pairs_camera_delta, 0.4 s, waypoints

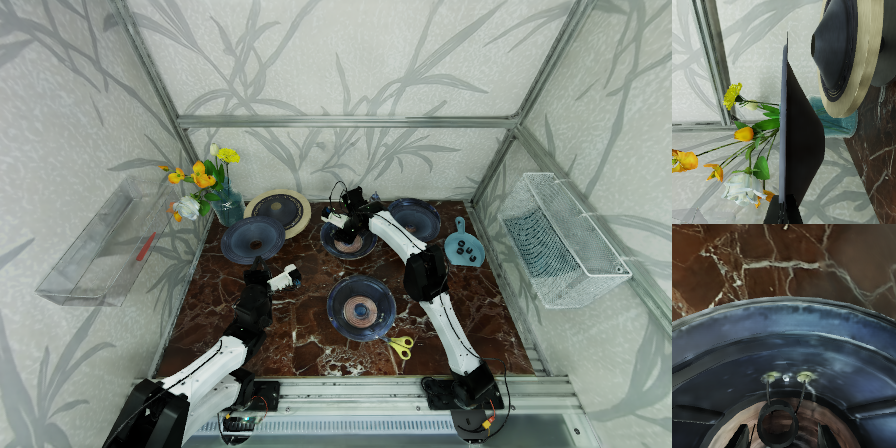R 16 42 1034, -41 33 85, 44 -75 50, 39. L -227 110 810, -21 -71 67, 0 69 73, 2. Camera 890, 0 -64 -77

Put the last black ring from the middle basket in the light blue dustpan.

R: position x=-6 y=+8 z=+9 rotation rx=-0.6 ry=+0.6 rz=-0.3 grip=+1 | L: position x=+0 y=+0 z=+0 rotation rx=+0.0 ry=+0.1 rz=-0.1 grip=-2
